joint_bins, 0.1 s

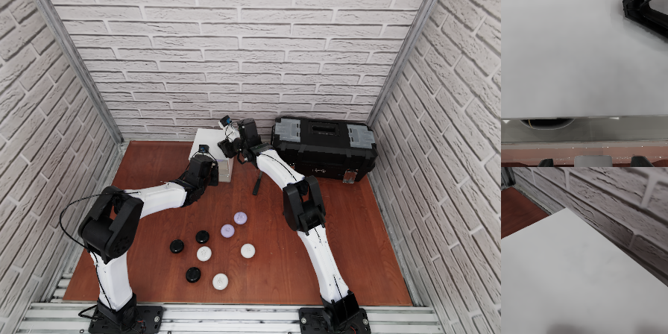R joints 27 144 129 -12 -17 -10, 601 51 157, 62 63 -46, 72 -70 1, 43. L joints -28 112 68 8 -21 -13, 493 109 114, 84 -5 -54, -6 -100 0, 46. Camera -116 -48 884, 63 -1 -78, 1 -100 1

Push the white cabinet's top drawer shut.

128 128 128 128 128 128 124 129 129 130 127 129 128 131
